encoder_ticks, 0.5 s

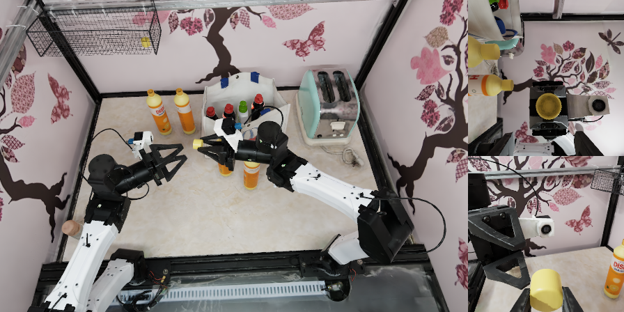R joints 42 83 57 25 -37 0, 267 67 327, 20 98 -1, 98 -20 -2, 27. L joints -8 48 36 12 54 -89, 244 129 323, 46 -89 -1, -1 -2 100, 50. Camera -136 -8 962, 50 -1 -87, -4 -100 -2
2521,2997,2702,2331,1632,2047,27,1957,2593,2454,2181,2660,1033,50

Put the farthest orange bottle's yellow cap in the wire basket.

2521,2997,2702,2331,1632,2047,0,1954,2608,2470,2191,2646,1009,50
